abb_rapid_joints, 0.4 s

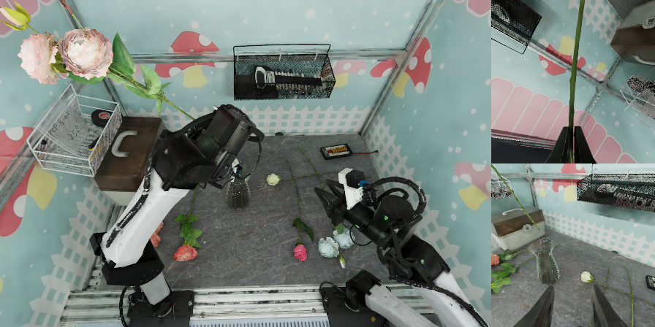R joints 32 31 48 -26 -2 -1, 215 -171 342, 83 54 -18, 54 -84 0, 37. L joints -54 98 139 -84 -62 110, 306 143 482, 91 25 -33, -39 78 -49, 4. Camera -126 52 889, 61 -2 -79, -2 -100 1
T_ROB_R: MoveAbsJ [32.1,31.3,47.5,-26.2,-2.2,-0.9], vmax, fine, tool0;
T_ROB_R: g_MoveTo 36.5;
T_ROB_L: MoveAbsJ [-53.7,98.1,139.2,-84.1,-61.9,109.7], vmax, fine, tool0;
T_ROB_L: g_MoveTo 3.5;

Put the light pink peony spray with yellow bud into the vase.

T_ROB_R: g_MoveTo 35.9;
T_ROB_L: MoveAbsJ [-53.0,104.7,134.6,-84.0,-58.2,110.0], vmax, fine, tool0;
T_ROB_L: g_MoveTo 0.0;
